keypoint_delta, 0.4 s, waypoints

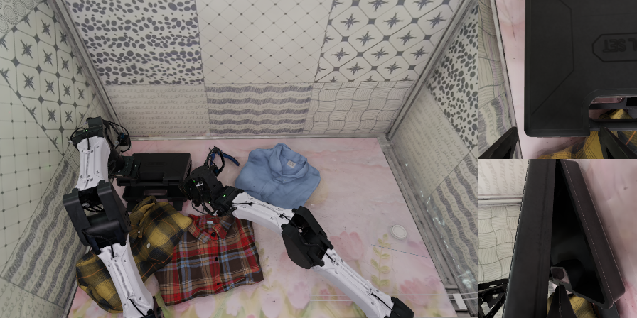R -209 816 555, -71 46 54, 36 89 -28, 0. L -393 758 557, -2 98 22, 100 3 -4, 83. Camera 893, -1 77 64, 100 1 0

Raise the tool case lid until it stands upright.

L521485470456505520494464567
